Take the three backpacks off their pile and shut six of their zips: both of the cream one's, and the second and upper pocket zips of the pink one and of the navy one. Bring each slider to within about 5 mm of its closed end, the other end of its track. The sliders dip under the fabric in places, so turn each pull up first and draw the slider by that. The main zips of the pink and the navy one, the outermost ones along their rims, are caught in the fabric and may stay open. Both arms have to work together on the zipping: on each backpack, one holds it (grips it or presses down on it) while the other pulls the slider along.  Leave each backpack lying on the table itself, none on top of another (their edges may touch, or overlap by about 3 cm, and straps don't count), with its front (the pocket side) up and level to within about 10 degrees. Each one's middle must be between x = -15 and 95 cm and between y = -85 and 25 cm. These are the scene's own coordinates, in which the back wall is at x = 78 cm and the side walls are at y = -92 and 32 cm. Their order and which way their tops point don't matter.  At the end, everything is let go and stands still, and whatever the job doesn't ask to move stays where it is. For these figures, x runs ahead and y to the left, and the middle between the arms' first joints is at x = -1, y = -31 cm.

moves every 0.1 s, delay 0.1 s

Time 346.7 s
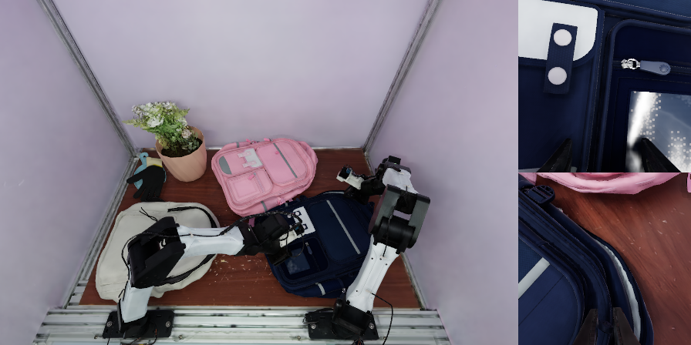C550 R578704393452581533548493587012 L518710341552582523538502408057

R448500481493476506490 L482534484492502511500
R448500477491476507490 L482534484492502511500
R448500474490476507490 L482534484492502511500
R450500470489477507490 L482534484492502511500
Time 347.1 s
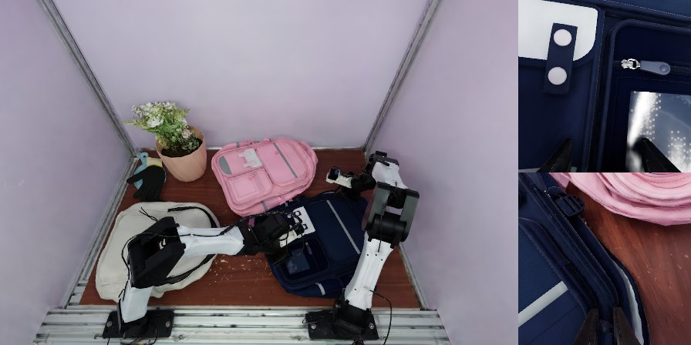C550 R569704393449583523527490596012 L518710341552582523538502408057

R452500467489479507490 L482534484492502511500
R459499468489484507490 L482534484492502511500
R463499468488486508490 L482534485492501511500
R467499469487488508490 L482533485492501511500
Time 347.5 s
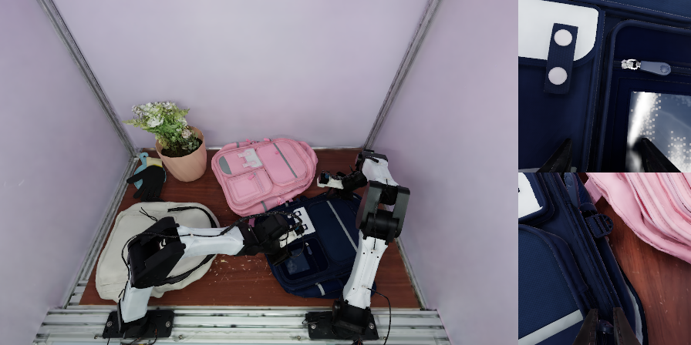C550 R561705391449585513507489599012 L518710341552582523538502407057

R469498469487489507490 L482533485492501511500
R470498469487491507490 L482533485492501511500
R471498470486492507490 L482533485492501511500
R472498471486495508490 L482533485492501511500
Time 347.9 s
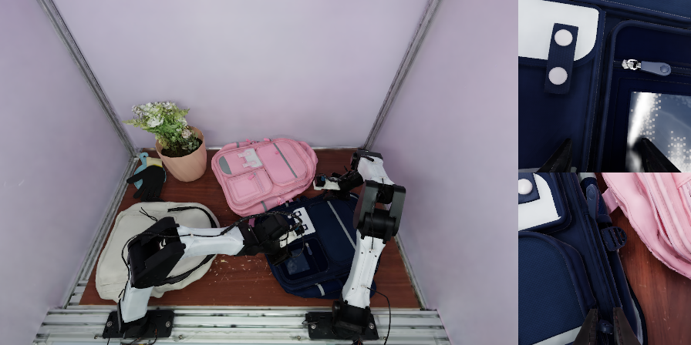C550 R558705389449586508497489599012 L518710340552582523538502407057

R471498471486497508490 L482533485492501511500
R472498472486499508490 L482533485492501511500
R473498472486500509490 L482533485492501511500
R474498472486501509490 L482533485492501511500
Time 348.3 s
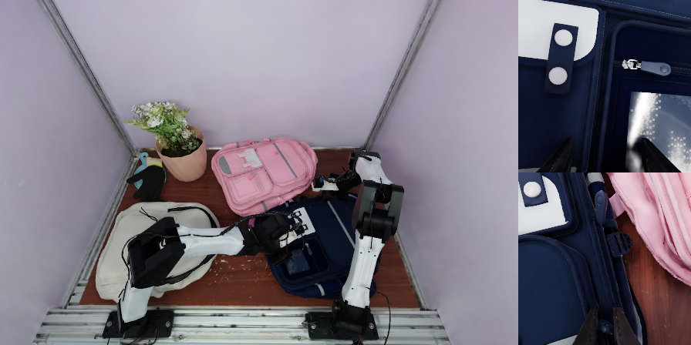C550 R556705389449586506493489599012 L518710340552582523538502407057

R474498472486501509490 L482533485492501511500
R474498473486501509490 L482533485492501511500
R475498473486501509490 L482534485492501511500
R475498473486501509490 L482533485492501511500
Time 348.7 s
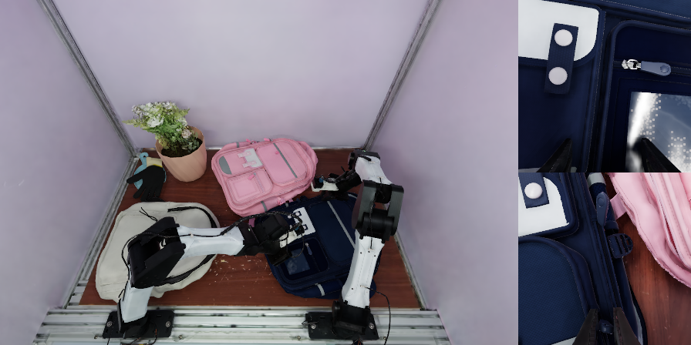C550 R556705389449586506492489599012 L518710340552582523538502407057

R475498473486501509490 L482533485492501511500
R475498473486501509490 L482533485492501511500
R475498473486501509490 L482533485492501511500
R477498474486501508490 L482533485492501511500
R480498476486502508490 L482533485492501511500
R481498477486502508490 L482533485492501511500
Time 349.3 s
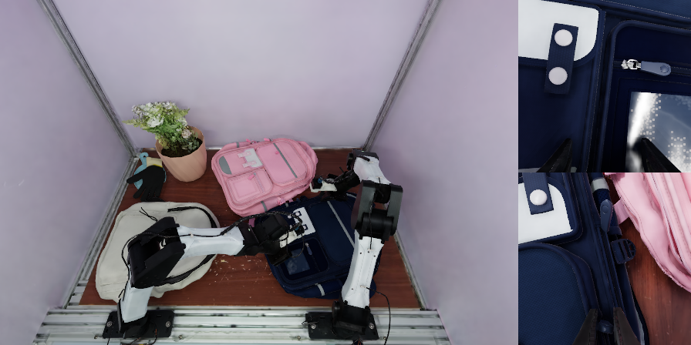C550 R555705388449586505491489599012 L518710340552582523538502407057

R481498477487502508490 L482533485492501511500
R481498477487502508490 L482533485492501511500
R481498477487502508490 L482533485492501511500
R481498477487502508490 L482533485492501511500
R482498477487502508490 L482533485492501511500
R481496478486502511490 L482533485492501511500
R481494479486502513490 L482533485492501511500
R480492480485501516490 L482533485492501511500
R479490481485501519490 L482533485492501510500
R480490480485501518490 L483533485492501510500
R481491479485502516490 L483533485492502510500
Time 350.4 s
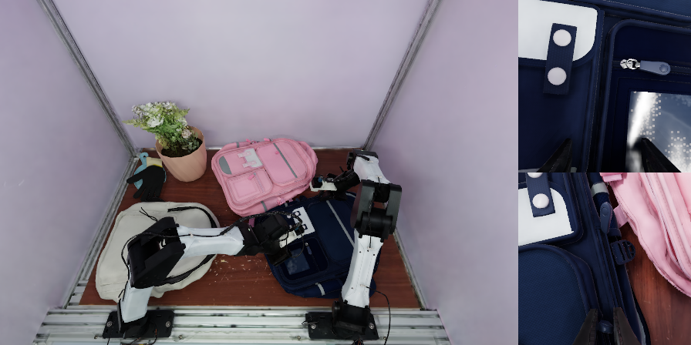C550 R554705388445584503491490599012 L518710340552582523538502408057

R482491479486502514490 L483534485492502510500
R482491478486502513490 L483534485492502510500
R482491478486502512490 L483534485492502510500
R482491478486502512490 L483534485492502510500
R482491478486502512490 L483534484492502510500
R482491478486502512490 L483534485492502510500
R487494484490502509531 L483534485492502510500
R492496490494501506531 L483534485492501510500
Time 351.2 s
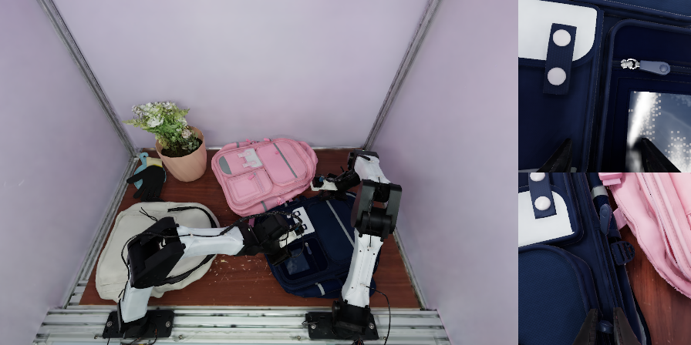C550 R553704388443582503491491599015 L518710340552583523538502408057

R497498495497500502524 L483534485492502510500
R509505503502499495500 L483534484492502510500
R512506503502500494500 L488524489494501507500
R512506502501500494500 L493514494497501504500
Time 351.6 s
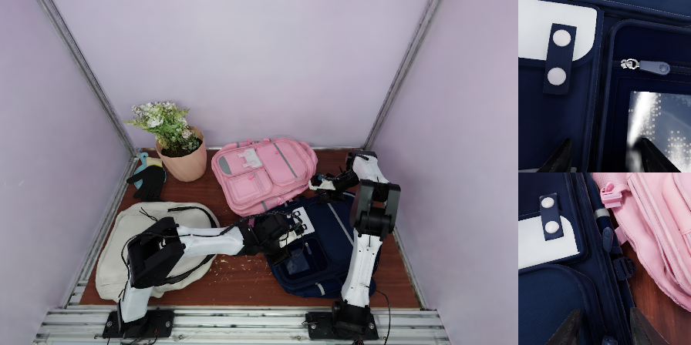C550 R550703387438579501492492599041 L518710340552583523538502408057

R512494501500500494500 L489495494498500502500
R512482500500500494500 L486477494500500500500
R513472498500501495500 L478461494500499500500
R513467493499503495500 L474447496500497499500
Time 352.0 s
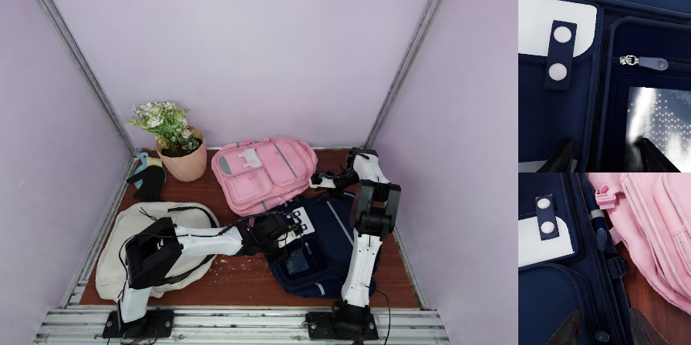C550 R550700389439579503492490599041 L516709339550583522538502407057

R516458483499507496500 L473434500501496497500
R519447477500512496500 L471429503501494496500
R520440469501517497500 L466429503500493497500
R523441462500521499500 L464428502500493496500
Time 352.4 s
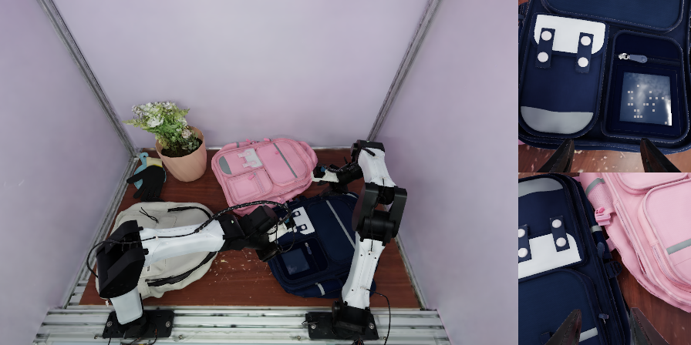C550 R551687386440579509498487599041 L507692338551583524540502409057

R521448457499523501500 L461428499500493496500
R518454457498524502500 L458430496500493496500
R513473470497517501500 L459441499500493497500
R510489485497511500500 L460452503500493497500
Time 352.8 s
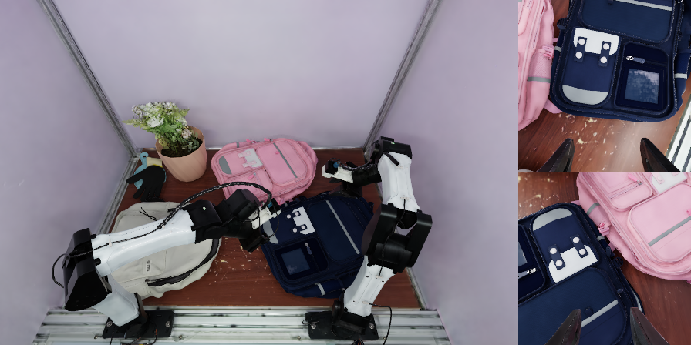C550 R554667374441577524519484597041 L496672338551581528546501411057

R509503496496506499500 L461461506500494498500
R510511498495504499500 L473473504500496498500
R511509499497503498500 L475473508501497497500
R511509499497502497500 L473472512502497496500
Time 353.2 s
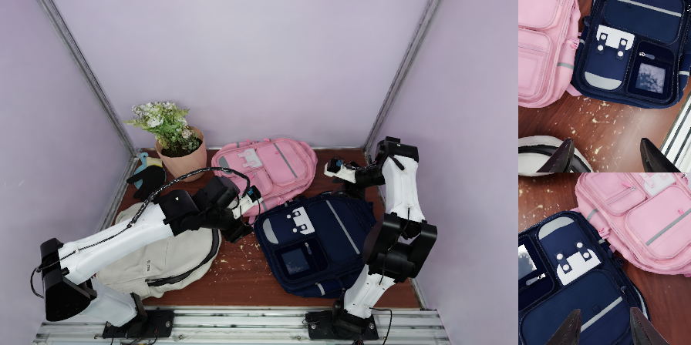C550 R554664371441577527524485596041 L484663340548582531553500415057

R511508500498502497500 L468468518503497495500
R511508500498502497500 L476470513504498495500
R511508500498502497500 L478470512505500495500
R511508500498502497500 L475472513505500495500
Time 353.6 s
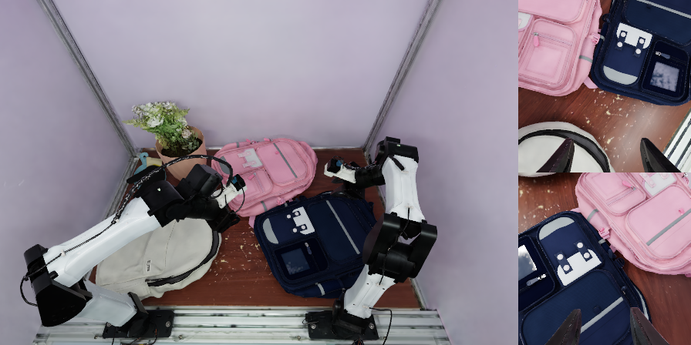C550 R554664371441576526524485596041 L474659346546582534559500419057

R511508500498502497500 L469471517505499495500
R511508500498502497500 L476473514505499495500
R509508500498501497500 L477471510506500495500
R506507500498500497500 L475472509506500495500
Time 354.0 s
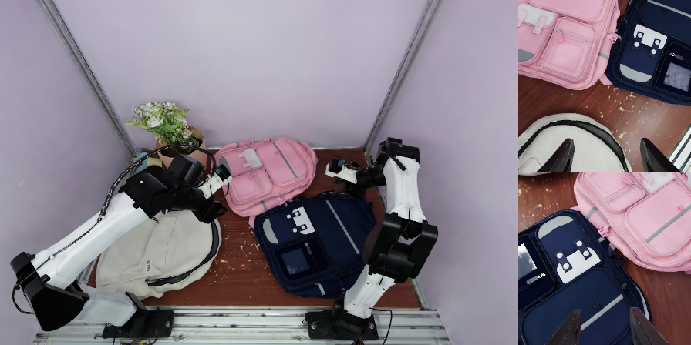C550 R555665371442577527526486596041 L464656352545581537563501423057

R505506500 L468471511506499495500
R504506500 L475473509506499495500
R504506501 L476472506507500496500
R504505501 L474472504507501496500
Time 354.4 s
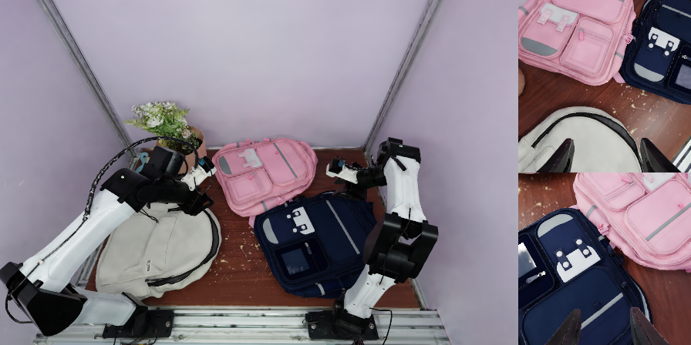C550 R556665371442577527526486596041 L454652356543580541567501426057

R504505501 L466470506507499496500
R504505500 L474472504507500496500
R504504500 L476472500508500496500
R504504500 L473473498508500496500
